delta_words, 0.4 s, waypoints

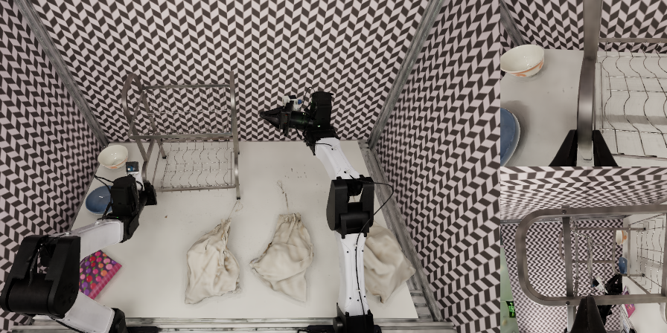R 41 594 699, -96 2 28, 1 100 -4, 0. L -359 766 549, -11 45 89, 99 1 12, 13. Camera 889, 0 78 63, 100 1 0

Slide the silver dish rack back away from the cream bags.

R tipaway 0 L right 8 down 1 away 1 cw 1 open 37
